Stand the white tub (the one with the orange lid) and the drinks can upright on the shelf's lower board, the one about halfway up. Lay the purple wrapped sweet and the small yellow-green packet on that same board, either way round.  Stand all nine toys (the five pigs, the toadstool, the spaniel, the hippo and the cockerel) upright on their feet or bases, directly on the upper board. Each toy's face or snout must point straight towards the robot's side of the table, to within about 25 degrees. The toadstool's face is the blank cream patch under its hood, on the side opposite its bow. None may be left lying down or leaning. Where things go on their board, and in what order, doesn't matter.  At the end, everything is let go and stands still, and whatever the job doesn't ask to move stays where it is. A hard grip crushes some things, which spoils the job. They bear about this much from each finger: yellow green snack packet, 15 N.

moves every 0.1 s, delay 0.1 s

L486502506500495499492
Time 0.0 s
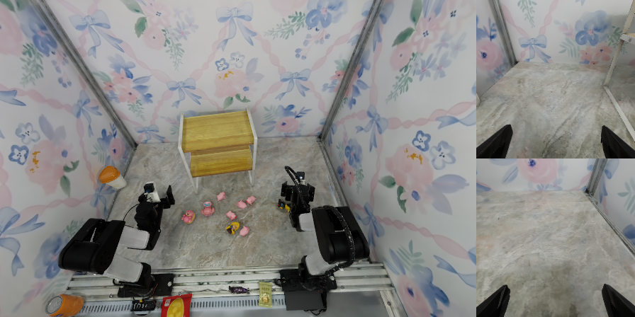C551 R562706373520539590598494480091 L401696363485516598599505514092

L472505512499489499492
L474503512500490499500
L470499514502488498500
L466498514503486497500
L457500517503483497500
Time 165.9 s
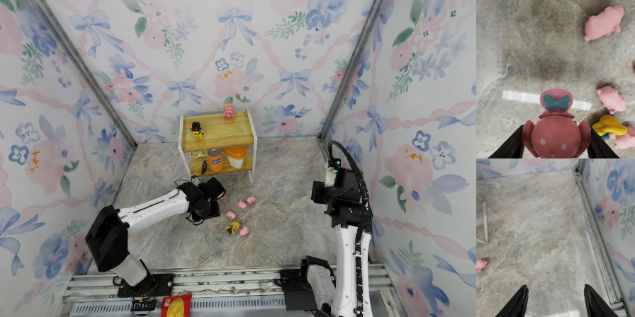C551 R570661341510570571599501484054 L460706332505599515598492519062

L500500459464499498500
L502499460464499498500
L502498460464498497500
L505499465467497496500
L506501468469497496500
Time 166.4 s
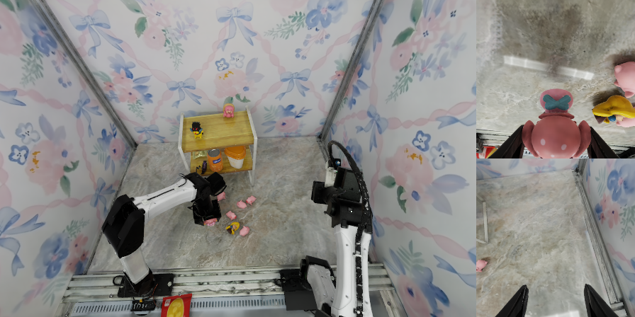C551 R570661341510570571599501484054 L462708325508598481597496524062

L504498473476498497500
L502498477483499497500
L500497479488499498500
L500499481490499499500
L499502482491499500500
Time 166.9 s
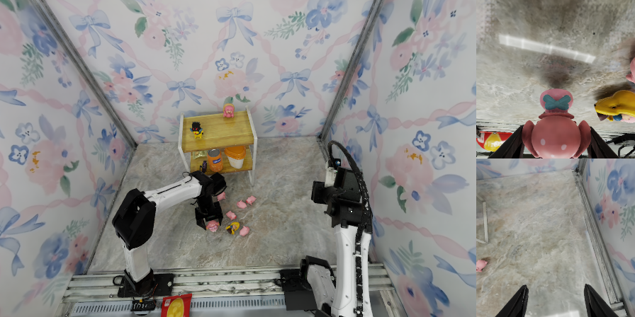C551 R570661341510570571599501484054 L464711322512594467597497525062

L499505482491499500500
L498506482491499500500
L498506482491499500500
L498503483492499500500
L499500484492499500500
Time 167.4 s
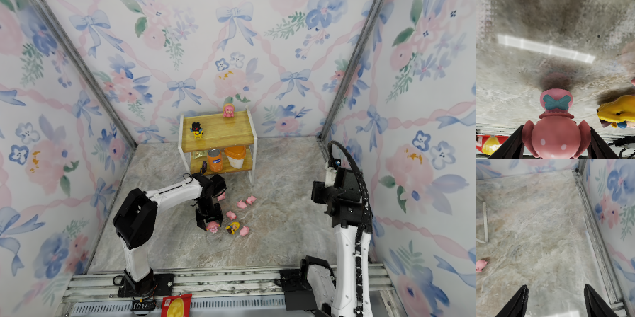C551 R570661341510570571599501484054 L464713322513593467597496526062

L498498484492499500500
L498498483491499501500
L497498483491499501500
L497497483491499501500
L497497484492499501500
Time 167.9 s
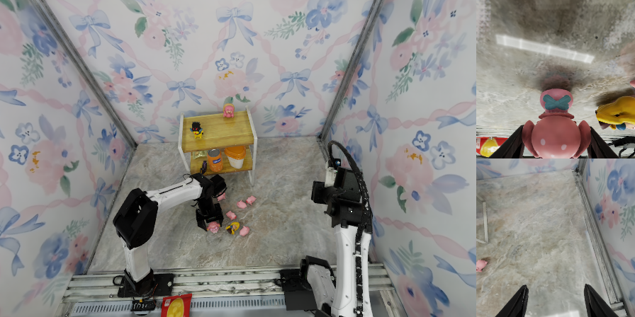C551 R570661341510570571599501484054 L465714321514593466596495526062

L496498486493499502500
L497498490495500501500
L498499494
L499500498
hold
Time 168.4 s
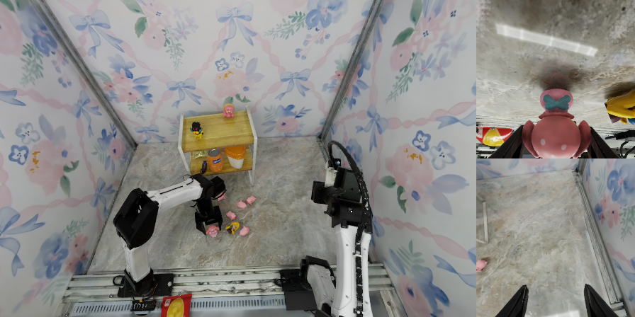C551 R570661341510570571599501484054 L464713317513591460596497527062

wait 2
L500503502
L500506502
L500508502
L501507503
L502504505
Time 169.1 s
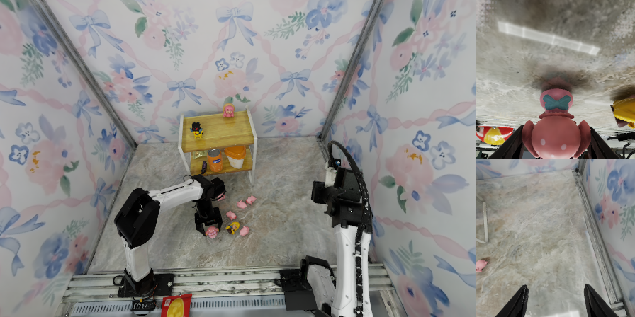C551 R570661341510570571599501484054 L463714316512590458596499527062

L503502506503500498500
L503501505503500498500
L503501505
L503501505
L503501505
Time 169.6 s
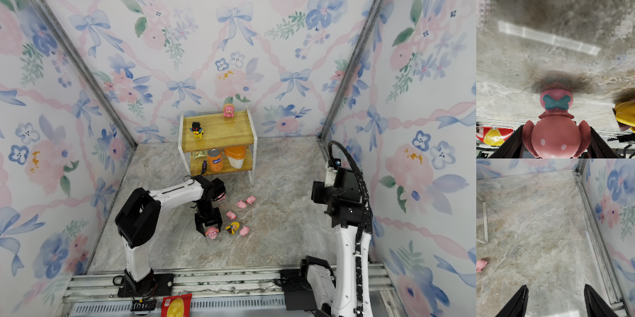C551 R570661341510570571599501484054 L463715316512590458596499527062

L503501505
L503501505
L502501505
L502501505
L502501504
L502500504
L501500503
L501500502
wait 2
L499500501500500501515
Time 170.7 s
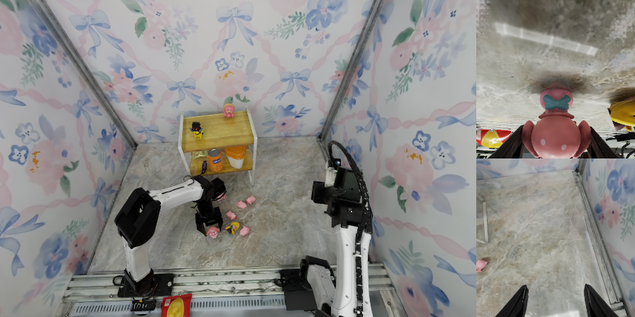C551 R570661341510570571599501484054 L464715317514590459596498527062

L499500501500500501515
L498499499499500501510
L496498495497500502500
L496497494497500502500
L496497494497500502500
L496498495497500502500
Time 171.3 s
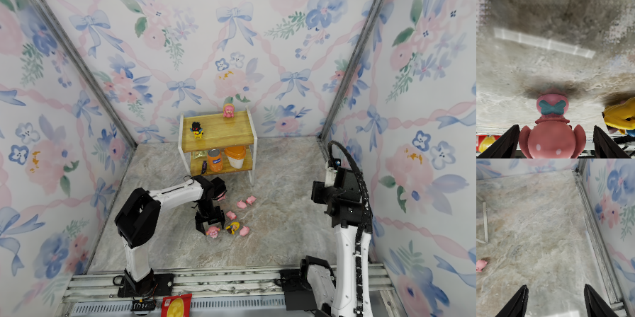C551 R570661341510570571599501484054 L465716319514591462596496526077

L497498496
L499498498
hold
hold
L502500501
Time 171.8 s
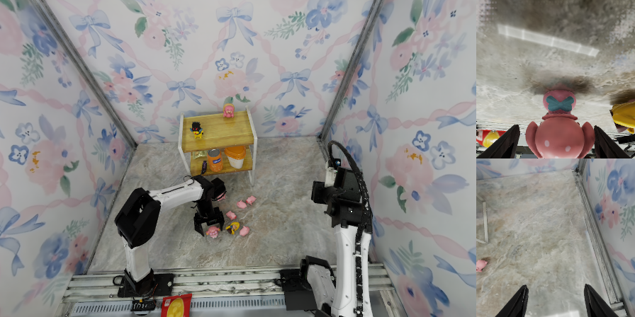C551 R570661341510570571599501484054 L463715317512591460596499526077

L502500501
L502500501
L502500501
L502500501
hold
hold
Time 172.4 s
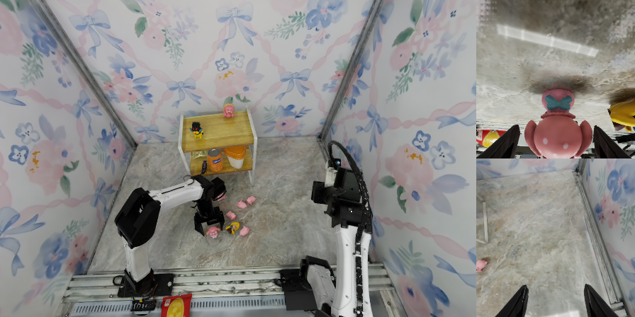C551 R570661341510570571599501484054 L464715318513591460596498526077

hold
R486505499499496500527 L499492505
R471509498497491500527 L498483509
R472510498497491500514 L498482508
R471515494496492500500 L492481507500500501500
R470519491495493500500 L487481504500500503500
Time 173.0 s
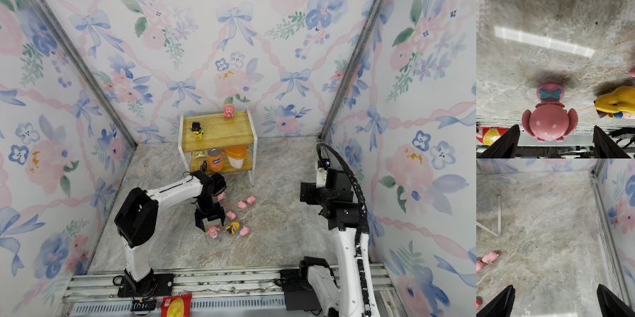C551 R562662341503570571600501495081 L465710321515591462596496526077

R463522489494490499500 L485477505501500503500
R475516491495494500500 L488481505502500503500
R478516491495495499500 L481484504505500504500
R475518490496494498500 L474486503508501505500
R465522487495491497500 L468485504511501505500
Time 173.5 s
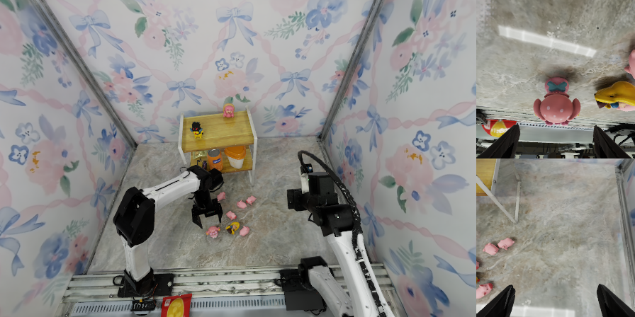C551 R548667338493573568599500510081 L462706323513591462596498527077

R476518490496494497500 L472488502510501505500
R479516492498496497500 L469492502511501506500
R478518492500496496500 L465496502513501508500
R468521490500493496500 L459498503515500509500
R477514494501496498500 L469497506514500506500
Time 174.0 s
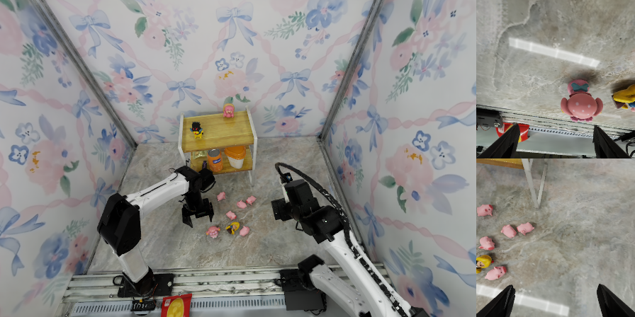C551 R534674332485576563596497527081 L452703322507595471596501527077

R479511498504499498500 L470496510516500506500
R475513498505499498500 L468498512517500506500
R466518495506496498500 L462498512519500507500
R476513499505499499500 L469497511516500505500
R477512501507502500500 L470494515517500505500
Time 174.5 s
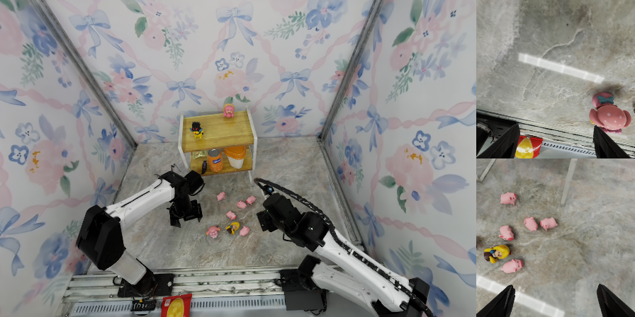C551 R521680327478575562591493540081 L440702323501599485596504528077

R473510501509502502500 L468493517518501504500
R465513497511500503500 L462493518520500505500
R475509500509502503500 L469493515517500504500
R475507503510505504500 L470490516518501505500
R470505503511506505500 L468489518518501505500
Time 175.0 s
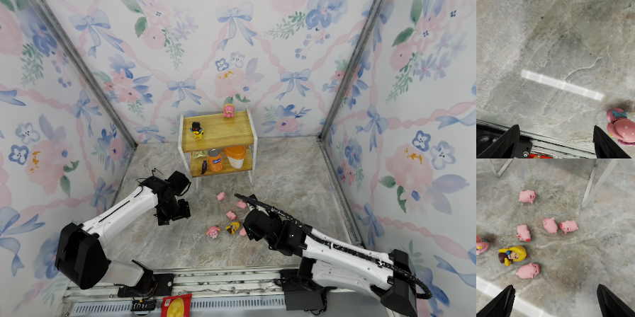C551 R509687324475571566589490544081 L429699326497600501595502530077

R462509499512504505500 L461487518520500506500
R473507501510504504500 L469489516517500505500
R474505502512506506500 L469487515517501506500
R471504501513507508500 L466486515517501507500
R463509497514506508500 L459482516519500507500
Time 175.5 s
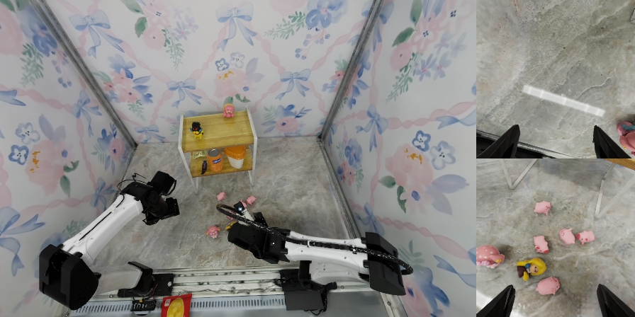C551 R495691322472564572589489544081 L417695329493598517595501531077

R474507500511506507500 L468484514516501507500
R476506500512508509500 L469482514516501507500
R473507499513508510500 L467482514517500508500
R467513494515508510500 L460478513519499508500
R476509496512507509500 L468481512516499508500
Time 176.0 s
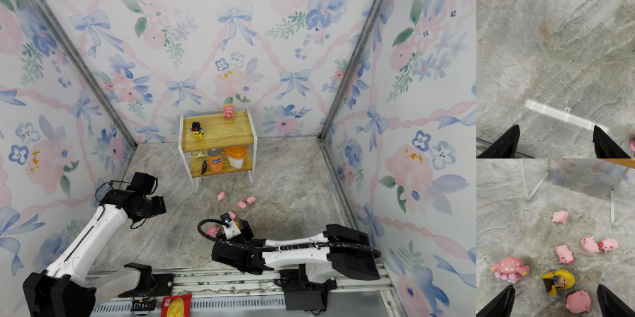C551 R482697319471553579591489541081 L405689331488594532594501533077

R477507497513508512500 L470478513517500508500
R475507496514509514500 L468477513517499508500
R470515492515509513500 L462471513520497508500
R478509494512507511500 L472476512517499507500
R482504496511508514500 L476474513517500506500
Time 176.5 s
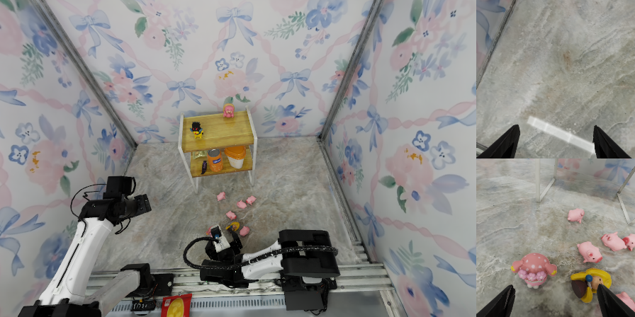C551 R472708314471541586593490536081 L391681332479587546592502538077

R484504496512508515500 L474472513517500506500
R483513493513508513500 L468466513520498507500
R489510494510506509500 L468459513522499508500
R496499499507506508500 L472456514523501509500
R499489502505505508500 L475456514521501509500
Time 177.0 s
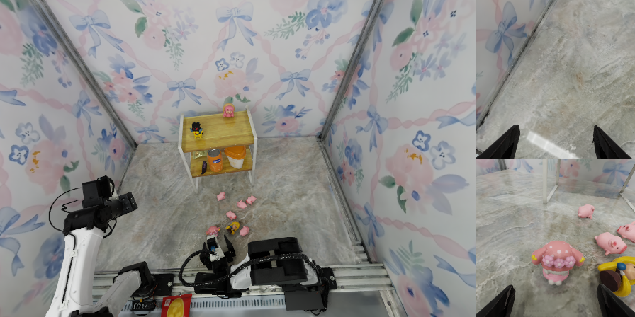C551 R466715311471530591595497531081 L380674332473578556590501543077

R499490502504504505500 L480459514520502508500
R501493501504503503500 L484460514518502508500
R502494501503503502500 L486462512517502508500
R502496501503502501500 L488463512516502508500
R501498500 L489465511515502508500
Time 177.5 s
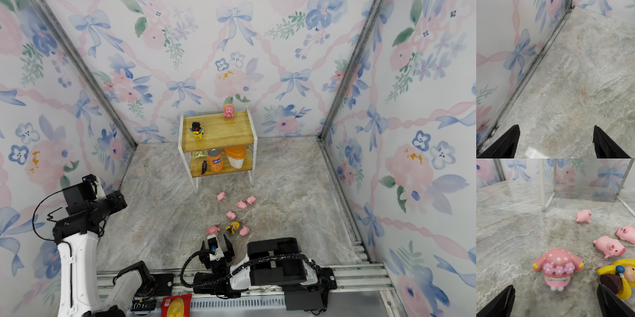C551 R466712312472526593596502528081 L374667332469570564590500544077

L490466510514501508500
L490467509514501508500
R500502499 L490468509514500507500
R500502499 L490468508514500508500
R500502499 L491469508513500507500
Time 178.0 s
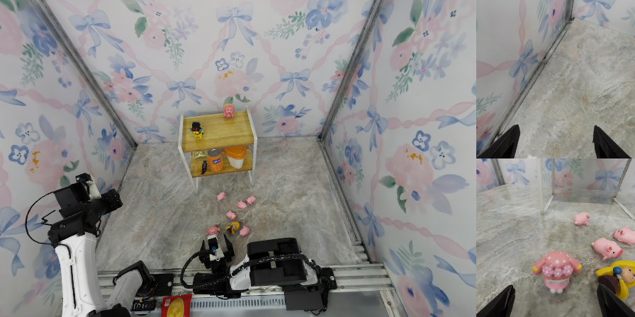C551 R466711312473524593596502527081 L371663333468566568590500543077

R500502500 L493470508512501507500
R500502500 L494472508511500507500
L495474508511500507500
L495476508510500506500
L494477507510500506500
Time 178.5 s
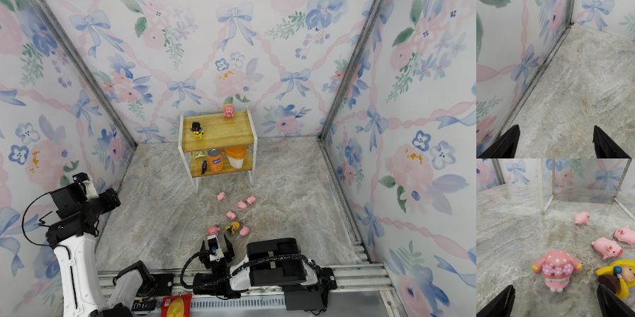C551 R466712312473524593596502527081 L370662333467564569590499543077

L495477508510500506500
L495478507510500506500
L496483506508500505500
L496489504505500503500
L497496503
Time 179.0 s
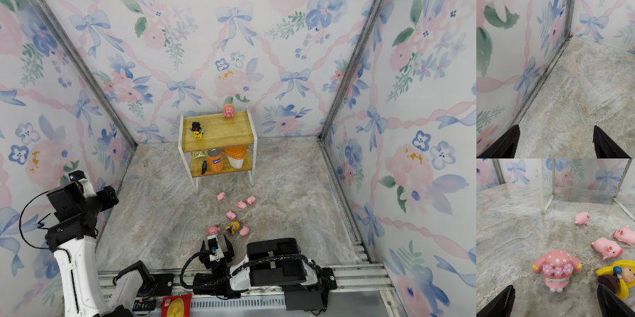C551 R466712312473524593596501528081 L370656334465557574590501543077

hold
hold
L500502500
L501503500
L501502499
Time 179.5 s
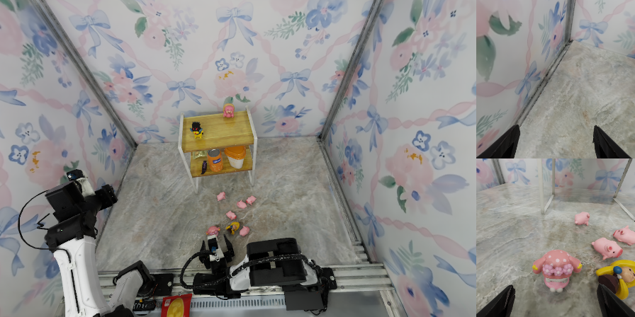C551 R466712312473524593596501528081 L369655335464555575590501543077

L501502499
L501502499
L501502499
L501502499
hold
R500502507
R499503514 L501502499
R499504517 L501502499
R500505518
R499505514
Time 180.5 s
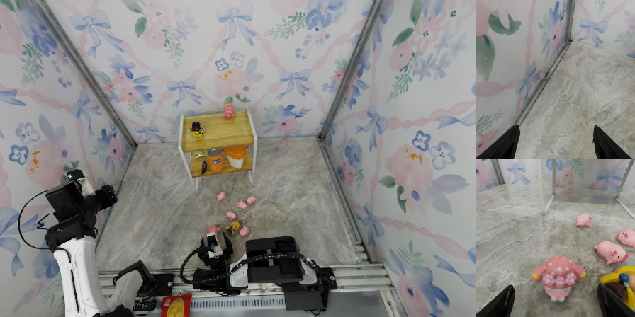C551 R465712315473524593596502527081 L369656335464555575590501543077

R499504510
R499504508
R500504508
R501505509
R501504510
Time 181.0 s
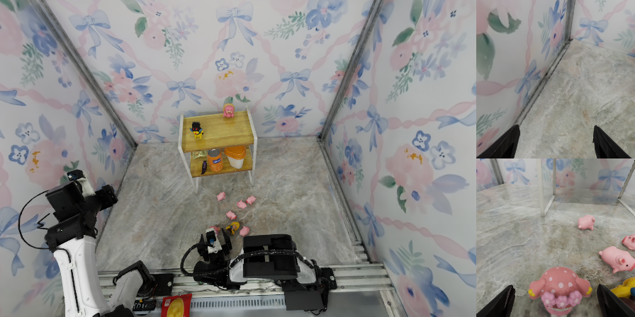C551 R463713319473524593596501528081 L369656335464556575590501543077

R501503507
R502502504
R502502502
R503502501
R503503501
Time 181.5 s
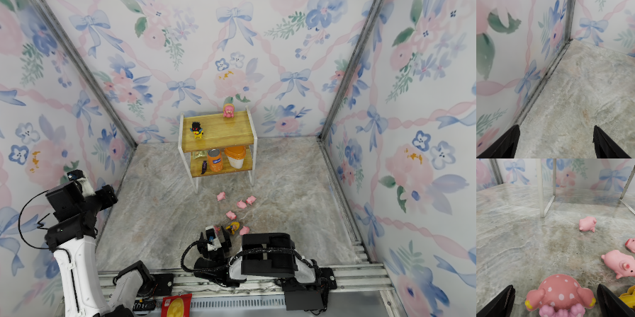C551 R463713321472524593596501528081 L369656335464556575590501543077

R504503501
R503503501
R503502501
hold
hold
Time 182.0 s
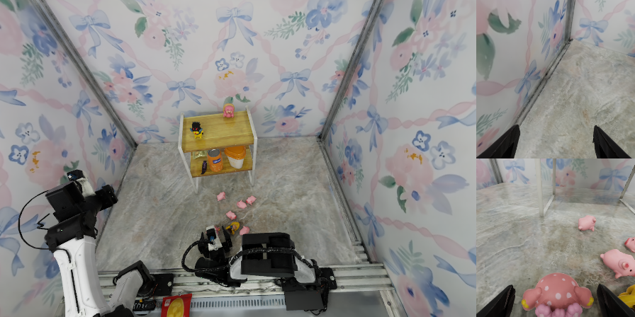C551 R463714321472524593596501528081 L369656335464556575590501543077

hold
hold
R500500500500501500495
R500500500500501500495
R500500500500501500492
R500500500500501500492
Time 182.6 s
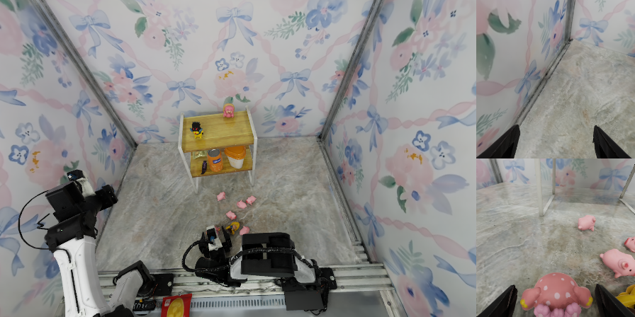C551 R464714321472525593596501528076 L369656335464556575590501543077

R500500500500501500492
R499499500500501501492
R499498500500501501492
R499498500500501501492
R499498500501501501492
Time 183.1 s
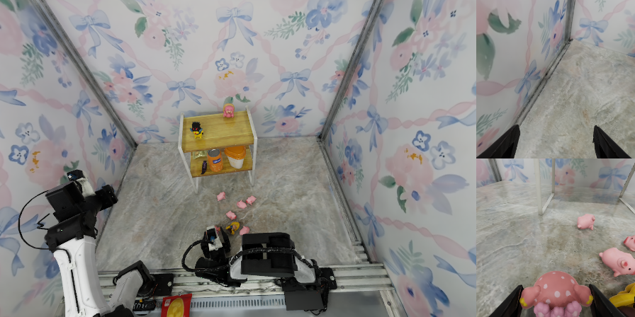C551 R464715321473525593596500528062 L369656335464556575590501543077

R499498501501500501495
R500498501501500501495
R499498501501500501506
hold
hold
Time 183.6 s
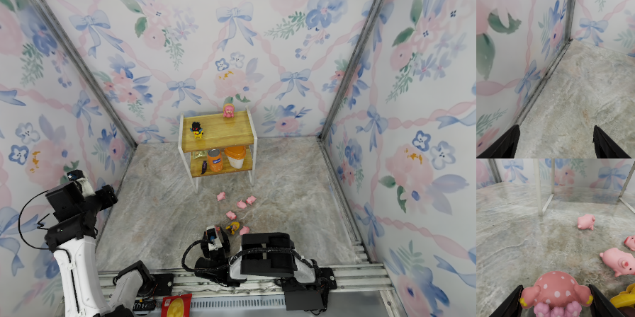C551 R464715321473525593596502528062 L369656335464556575590501543077

hold
hold
hold
hold
hold
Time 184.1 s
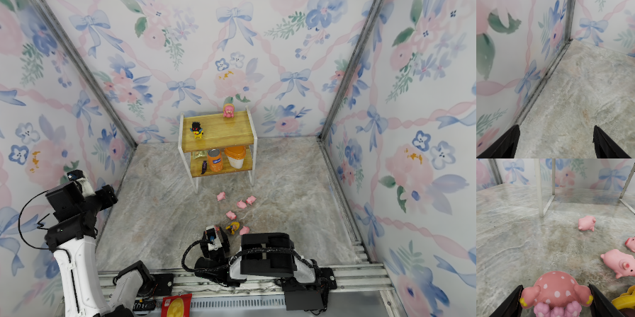C551 R463714321473524593596502528062 L369656335464556575590501543077

hold
R501488497
R501475494
R500457507501504499500
R498440521502508500500
R498433534502511499500
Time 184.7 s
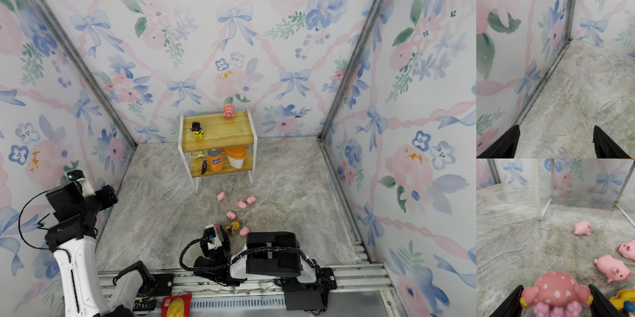C551 R463708322475524594596499526062 L369656335464556575590501543077

R505435542502513495500
R514440542501512491500
R518441539501511489500
R520439536500509489500
R520435535500508490500
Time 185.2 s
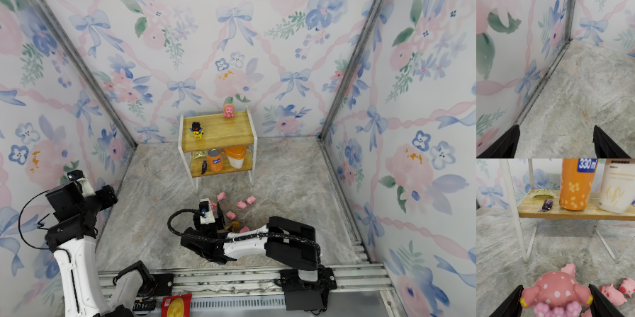C551 R464685339491521597600497509062 L369656335464556575590501543077

R520432532498506491500
R519431530497503492500
R518431527496500493500
R517431525495496494500
R514430521493492496500
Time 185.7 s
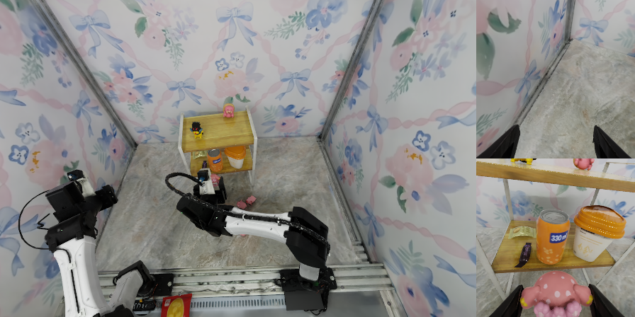C551 R470660355503521598599490499062 L369656335464556575590501543077

R512429518493488497500
R511429518493486498500
R511431519494485499500
R510439526496487501500
R507450533497489502500
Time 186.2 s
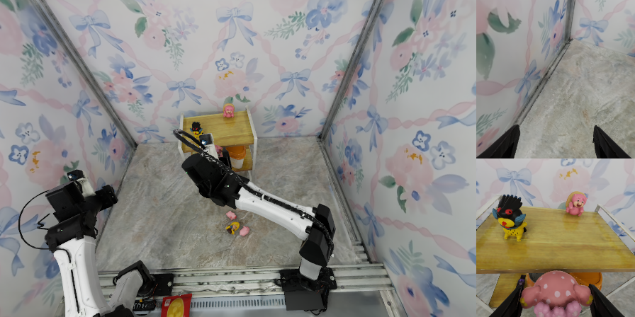C551 R475631367497525597599490506062 L369656335464556575590501543077

R501474538497491502500
R495495541497493501500
R492504539497494501500
R491501525498494502500
R495494525500496505500
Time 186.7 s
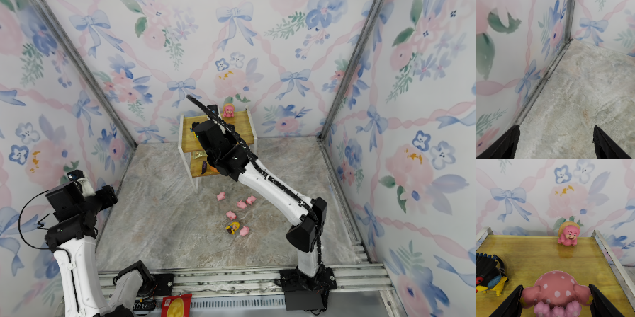C551 R478623385495526596600493507062 L369656335464556575590501543077

R499491528502497507500
R501490536503499508500
R500494527502498507500
R500497525502498506500
R499496521503498506500
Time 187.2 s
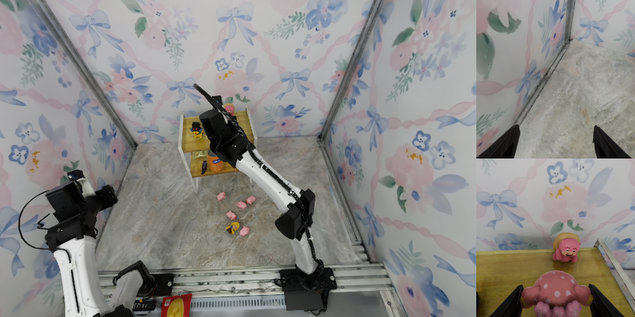C551 R480625398497526597600496504062 L369656335464556575590501543077

R498492522504498507500
R497491519504497507500
R498494515504497506500
R497495510503497506500
R495495507503496506500
